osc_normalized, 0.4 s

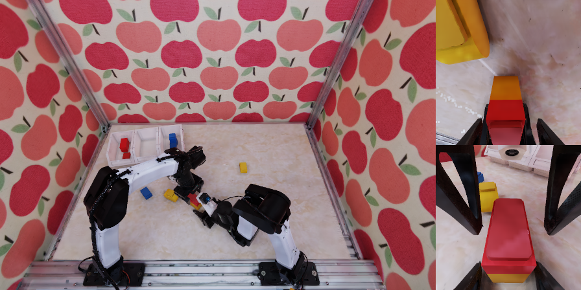R 247 17 16, 57 74 -36, 80 -60 0, 55. L 271 44 58, -9 -15 -98, 80 -60 2, 61. Camera -132 -66 873, 64 1 -77, 0 -100 -1

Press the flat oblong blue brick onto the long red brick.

[-0.135, -0.181, 0.088, -0.008, 0.017, -0.011, -0.18, 0.063, 0.152, 0.152, 0.000, -0.070, -0.020, -0.31]
